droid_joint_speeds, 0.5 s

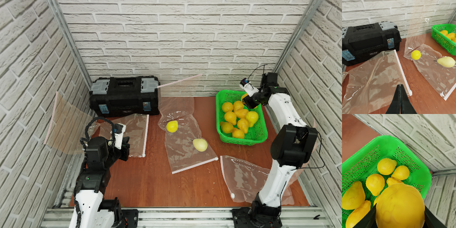R joints -9 116 108 -44 -8 -42, 532 -362 193, 61 5 -79, 47 -82 32, 56. L joints 1 36 34 -23 19 9, 266 252 228, 86 -31 -41, -34 -94 -1, 0. Camera -127 67 883, 63 -1 -78, -1 -100 0

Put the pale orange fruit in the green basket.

[-0.06, 0.31, 0.16, 0.25, 0.08, 0.13, 0.44, 0.00, 0.00, 0.00, 0.00, 0.00, 0.00, 1.00]
